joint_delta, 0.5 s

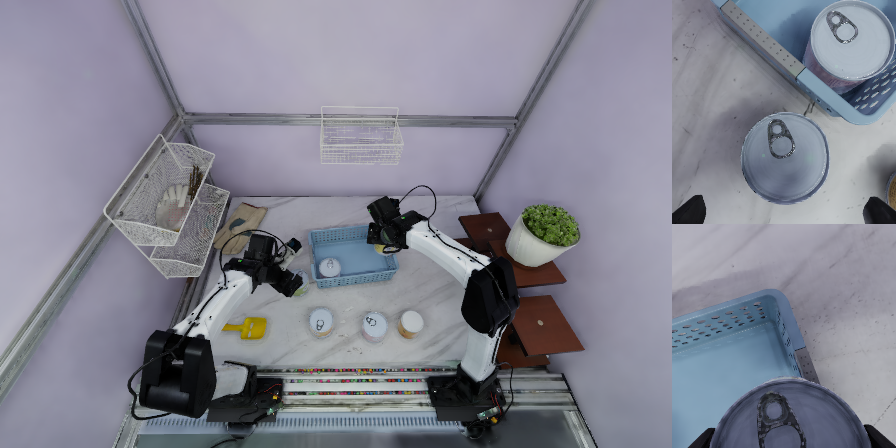R joints 31 109 94 -48 22 37, 426 -116 154, 54 -11 -83, -18 -98 1, 74. L joints -9 75 51 -37 16 25, 303 202 120, 40 -36 -84, -65 -76 1, 87. Camera -122 68 892, 63 -2 -77, -1 -100 1

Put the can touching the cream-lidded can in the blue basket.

R521641714408554571486 L500504500500502501501
